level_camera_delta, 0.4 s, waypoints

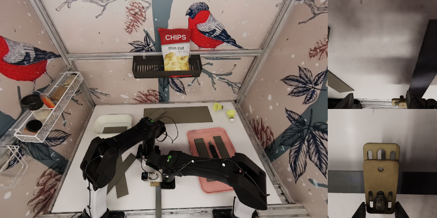R 1 757 210, -12 99 0, -2 0 100, 32. L -89 731 301, -9 96 -26, 100 8 -6, 60. Camera 811, -1 73 68, 100 1 0

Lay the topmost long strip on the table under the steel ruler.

R567494462491501521486 L359534500537559479505
